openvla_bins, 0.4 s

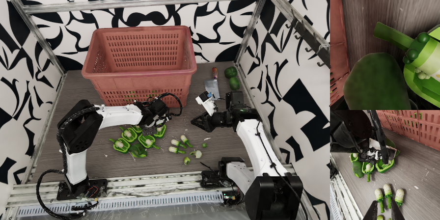R 127 46 768, -75 9 66, 60 -33 73, 19. L -93 61 934, -12 10 99, 20 98 -7, 83. Camera 841, -2 -57 -82

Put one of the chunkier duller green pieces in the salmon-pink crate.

128 128 128 128 128 128 50 128 128 130 126 128 128 214
